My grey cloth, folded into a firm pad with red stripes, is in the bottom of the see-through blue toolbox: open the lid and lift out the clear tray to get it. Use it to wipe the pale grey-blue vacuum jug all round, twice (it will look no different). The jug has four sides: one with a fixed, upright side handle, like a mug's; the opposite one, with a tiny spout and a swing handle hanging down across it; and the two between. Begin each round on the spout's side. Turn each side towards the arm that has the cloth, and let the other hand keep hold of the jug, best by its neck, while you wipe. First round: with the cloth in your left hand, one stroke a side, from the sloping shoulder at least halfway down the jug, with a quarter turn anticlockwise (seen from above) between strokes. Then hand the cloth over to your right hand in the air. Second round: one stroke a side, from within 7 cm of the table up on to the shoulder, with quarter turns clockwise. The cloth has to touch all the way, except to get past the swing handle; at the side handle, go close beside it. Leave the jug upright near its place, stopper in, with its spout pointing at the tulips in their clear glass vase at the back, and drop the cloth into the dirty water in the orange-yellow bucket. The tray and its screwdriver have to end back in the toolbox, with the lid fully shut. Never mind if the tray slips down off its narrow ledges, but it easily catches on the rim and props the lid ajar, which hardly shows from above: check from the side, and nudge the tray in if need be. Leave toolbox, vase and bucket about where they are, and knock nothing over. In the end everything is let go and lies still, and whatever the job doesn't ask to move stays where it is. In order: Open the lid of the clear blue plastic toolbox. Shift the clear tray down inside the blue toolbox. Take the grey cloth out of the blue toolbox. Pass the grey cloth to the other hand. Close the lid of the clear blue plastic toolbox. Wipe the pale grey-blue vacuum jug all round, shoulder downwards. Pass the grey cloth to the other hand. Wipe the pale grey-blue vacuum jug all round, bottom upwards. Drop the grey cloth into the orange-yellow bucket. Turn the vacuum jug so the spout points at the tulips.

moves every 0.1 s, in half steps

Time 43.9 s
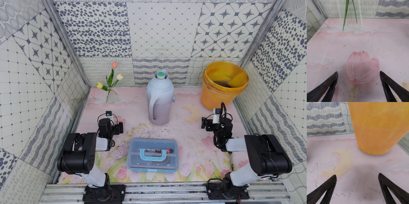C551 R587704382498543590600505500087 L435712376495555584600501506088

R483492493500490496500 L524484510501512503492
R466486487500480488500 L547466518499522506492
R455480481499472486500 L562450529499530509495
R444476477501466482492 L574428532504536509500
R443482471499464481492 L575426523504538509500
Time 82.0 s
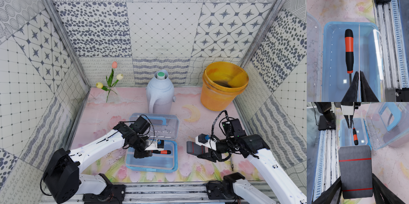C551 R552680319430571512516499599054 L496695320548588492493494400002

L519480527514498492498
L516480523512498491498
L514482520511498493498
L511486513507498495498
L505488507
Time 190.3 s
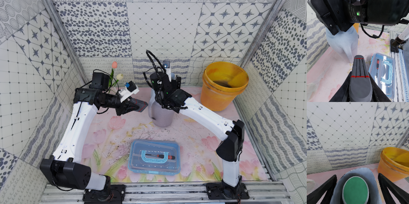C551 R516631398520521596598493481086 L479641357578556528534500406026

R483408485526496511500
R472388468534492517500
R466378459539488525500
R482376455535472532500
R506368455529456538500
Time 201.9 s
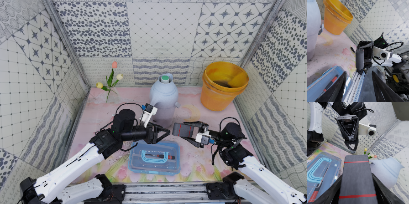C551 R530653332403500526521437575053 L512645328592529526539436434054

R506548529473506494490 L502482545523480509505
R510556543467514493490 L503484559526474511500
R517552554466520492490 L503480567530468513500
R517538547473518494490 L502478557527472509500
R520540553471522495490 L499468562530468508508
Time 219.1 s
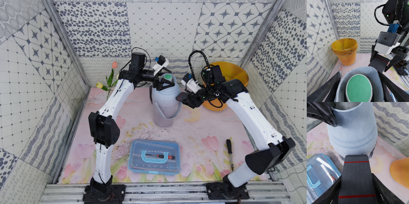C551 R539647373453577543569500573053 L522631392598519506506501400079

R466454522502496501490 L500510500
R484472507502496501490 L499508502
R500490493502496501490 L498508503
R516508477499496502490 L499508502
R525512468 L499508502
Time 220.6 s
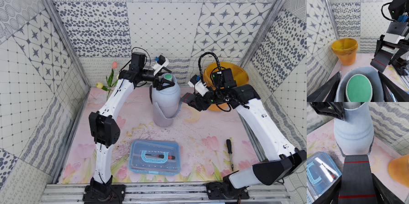C551 R545645368451574547568499573053 L522631393598519506506500400079

R495496497 L497508501
R495498497 L497508501
R495498497 L497508501
R498500496 L497508501
L497508501
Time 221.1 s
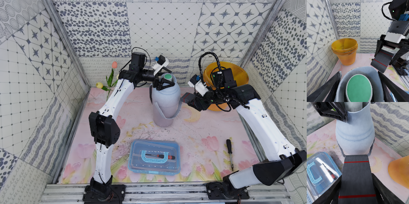C551 R544644368450573546567499574053 L522631393598519506506500400079

L497508501
L497508501
L497508501
L497508501
L497508501
L497508501
L497508501
L497508501
R515512497510500506490 L497500501497502501490
R529522494521500515490 L497494498
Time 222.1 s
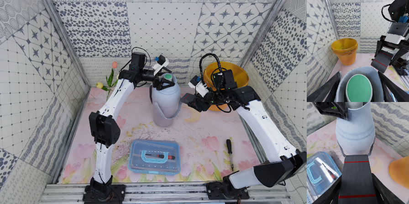C551 R546647367449572547567500574053 L522631393598519506506500400079

R533544499523504516490 L497488498497502501514
R520544514526504515490 L497482498498502499509
R504538530524504514490 L496480495499502497508
R503548534521504512490 L490440494509502489500
R507554532519506511490 L484414491510502483500
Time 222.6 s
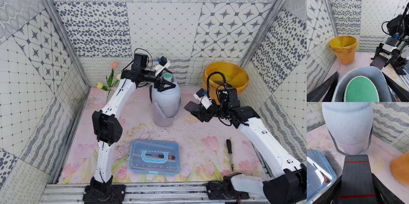C551 R552662366447565554570498571053 L524634394598522504505496400086

R510548527519506511490 L484400488510502478500
R510546527521506512490 L468376488516502472500
R510546527521508512490 L448356486522502466500
R505526524517506510490 L448366486526502471500
R503520523516506509490 L442352480530500471500
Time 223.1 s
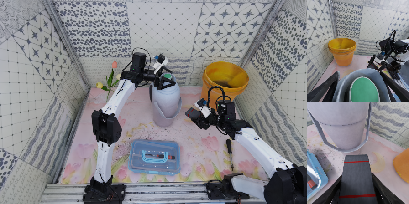C551 R555677367447560560573497568053 L523632395599514501503487401086

R499494525516504509490 L449354477536500474500
R499492518509502508490 L449362477536498477500
R501516519509504508490 L429374482537484484500
R502546520509506508490 L408382488538472487500
R503548515505506507490 L412382488538474490500
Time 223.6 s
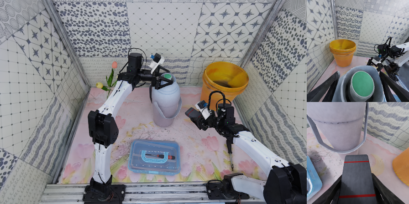C551 R556682369446555564574495567053 L518630394599511504506485401086

R500526516503504506490 L430374489542480487500
R499512525508504507490 L438382492541480489500
R500536516502504504490 L445392484538474490500
R503574506492504502490 L443394479536466491500
R504594498486506501490 L444384477538460490500
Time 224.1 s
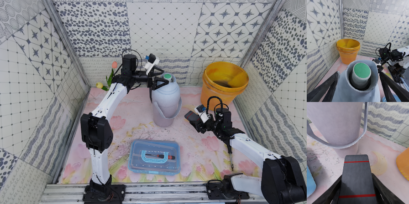C551 R556691369447555564575496566053 L513630394598513516517486402086

R503570502489506503490 L449376480539464488500
R501546505494504503490 L458372480539456488500
R503526511 L464376479538448487500
R501516510 L469380473536440486500
R500514504 L471372474539436485500
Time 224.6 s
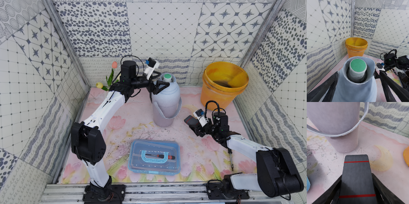C551 R557699369447557563576498565053 L512631390591517539541489409086

R497510505 L466364483540430484500
R497508505 L463364488538430483500
R498510503 L464368486536430482500
R499512502495502501490 L464370486533430480500
R499510502495502501490 L462372485531432479500
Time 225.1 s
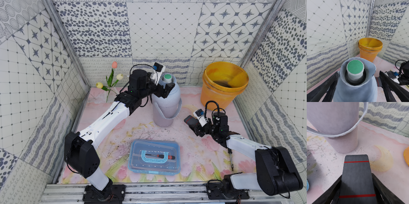C551 R557700369447557563576499565053 L515630388569519570571498430086

R499504502 L462374485529432478500
L461378487528432475500
L460382489527432474500
L458386492525432473500
L459390499525430473500
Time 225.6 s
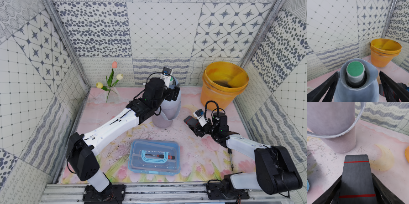C551 R557701369447557563577500564053 L518629384539519590591505459086

L464394507523430472500
L464398509523430469500
L464404509520432470500
L462412510518432469500
L460422509515438474500
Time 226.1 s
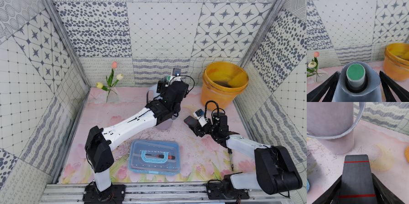C551 R557701369447558563577500564053 L521629386503516599600508496086

L459434506513448478500
L459440504509456480500
L462444501509466480500
L470444504510472478500
L476446505511474477500
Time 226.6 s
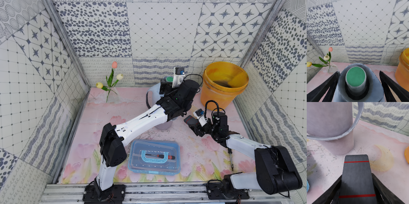C551 R557700369447557563577500564053 L519629388479515597597511520086

L483446509511476477500
L486450508511476477500
L484452504510482478500
L479452500510488478500
L479454497510494478500
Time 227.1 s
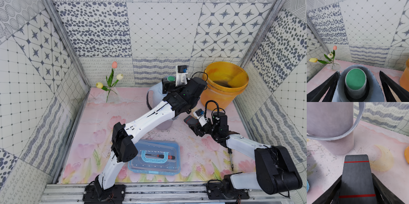C551 R557700369447557563577500564053 L520629389468515594595511530086

L480452498512498479500
L484452500513500478500
L486450501513500478500
L487452502510500478500
L487454499509502480500
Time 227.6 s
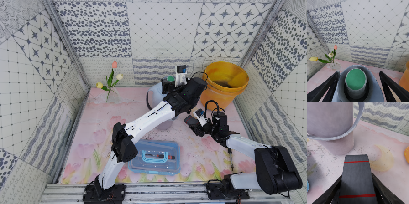C551 R557700369447557563577500564053 L520628389468515594595507531086

L487456499509500484500
L484468500506498490500
L484474500506498494500
L488482500
L491488499
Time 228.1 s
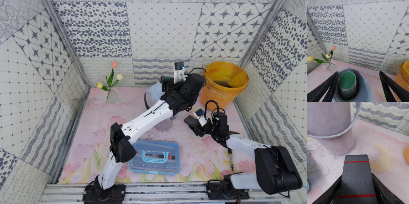C551 R557700369448557563577500564053 L519623389471513595595498530087

L491500499
L495508501496498507500
L496510500496498507500
L497510498497498505500
L498508499
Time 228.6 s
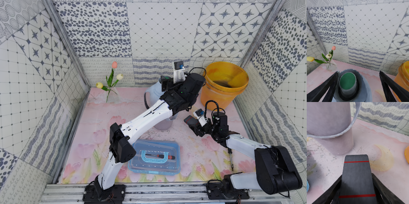C551 R557700369448557563577500564053 L519622389471513595595498530087

L498506499
L497506501
L498504499
hold
hold
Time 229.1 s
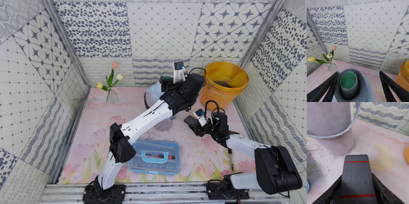C551 R557700369448557563577500564053 L519623389470514594595500530087

hold
hold
hold
L483506478500492500500
L464510454497486501500
L464510454497486501500
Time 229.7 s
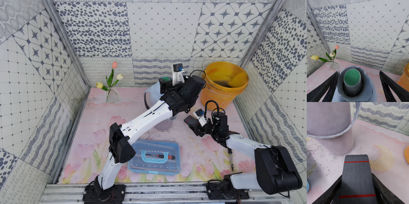C551 R557700369448557563577500564053 L516625387466515593594502534087

L476514465496492495500
L488524481492498491500
L492528502492502491500
L499526518494504490500
L502528529496504495500
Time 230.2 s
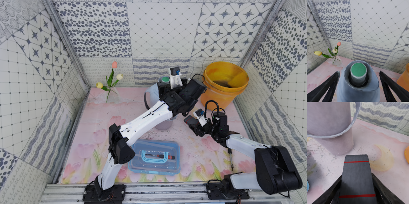C551 R557700369448557563577500564053 L514628384465518592593500536087

L496524535
L494514534
L497508529498504499500
L500500523
L501500519
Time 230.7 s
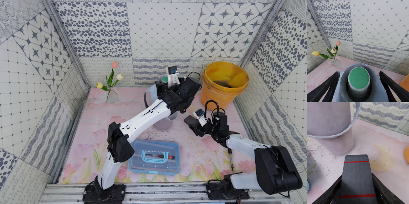C551 R557700369448557563577500564053 L512631389464519591593500537087

L500502521
L497504521
L498504520
L501502514
L502498508
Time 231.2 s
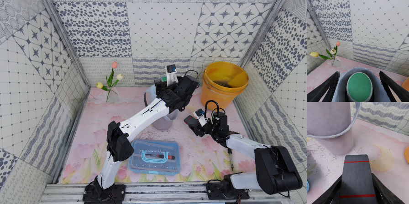C551 R557700369448557563577500564053 L511631392464519591593501537087

L504498505
L504500505
L502498504
L502498504
L499494502
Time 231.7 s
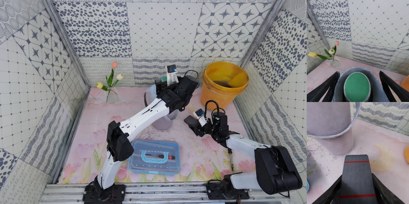C551 R557700369448557563577500564053 L512632392465520592594501535087

L499494502
L498494499
L498494499
L498496499
hold
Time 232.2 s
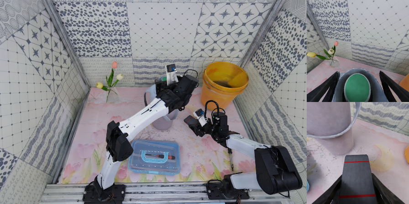C551 R557700369448557563577500564053 L512631392466520592594500534087

hold
hold
L498500499500498500477
L498500499500498500477
L501500498500498500485
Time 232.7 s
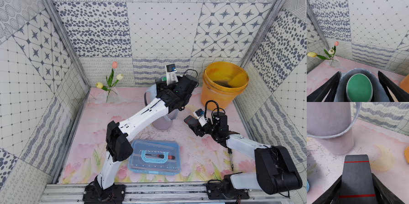C551 R557700369448557563577500564053 L511631392466520592594500535080

L501500498500498500485
L501500498499498502485
L515488506501512498490
L528474512504524498490
L536472514505542499490
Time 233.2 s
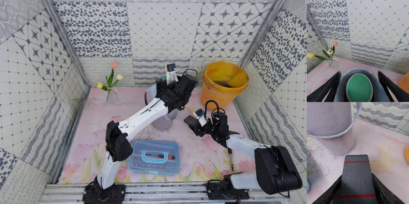C551 R557700369448557563577500564053 L512631393469520593595500531080

L538472510506552497490
L536474505506560497490
L543476502507562500490
L545476498506564501490
L545478498506564501490
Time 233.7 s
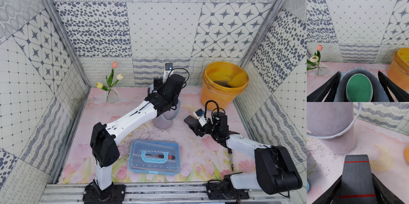C551 R557700369448557563577500564053 L514631395498522598600499502080

L544480496506564501490
L542480492509564501490
L539480488509564501490
L537482484509564501490
L535482483507566500490
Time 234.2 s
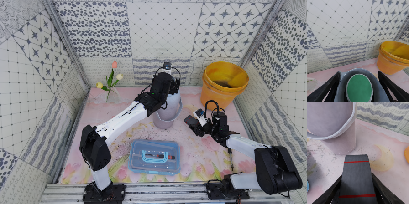C551 R557700369448557563577500564053 L517631395529523593596500471080

L534484481507566500490
L535484476508566498490
L535484472508566498490
L537486468509568496490
L536486466509568496490
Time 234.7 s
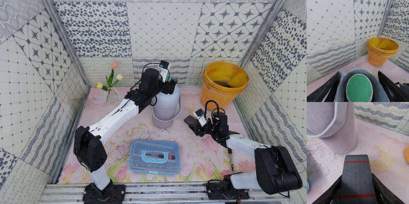C551 R557700369448557563577500564053 L518631395556524579582500443080

L535488463507568495490
L535488460506570497490
L532488461506568497490
L530490464505568496490
L528490468505566496490
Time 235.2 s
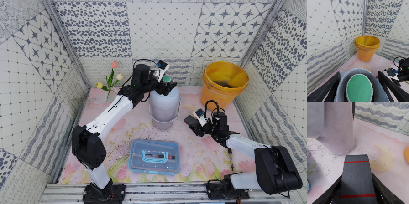C551 R557700369448557563577500564053 L519631392579524557559500419080

L526492471503566495490
L525492468503568495490
L526494464502568492490
L523494460500568493490
L521496459500568493490
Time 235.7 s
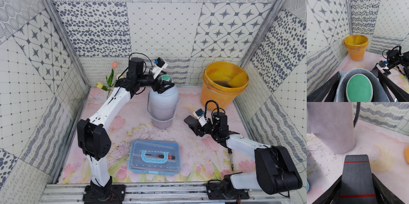C551 R557700369448557563577500564053 L519631392592524532533500406080

L520496465500564493490
L516496468501562491490
L514496471501554491490
L514496471501548491490
L513496470501536491490
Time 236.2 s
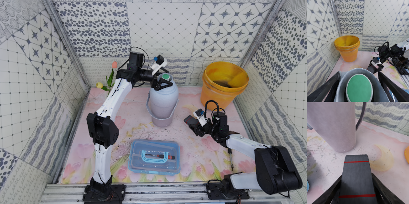C551 R557700369448557563577500564053 L519631393597524510510500401080

L511496469501528491490
L509496468501522491490
L510496476500520493490
L509498477500518493490
L509498480500516493490
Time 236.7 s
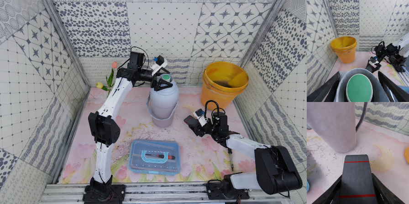C551 R557700369448557563577500564053 L520631391597523504504501400080

L507498483497512494490
L507498488497510494490
L505498491498506496490
L506500494
L504500498
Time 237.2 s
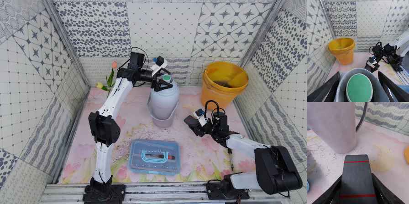C551 R557700369448557563577500564053 L520631390598521500500501400080

L504500498
hold
hold
R478512517506490501490 L502506501
R457524535514482504490 L502512504
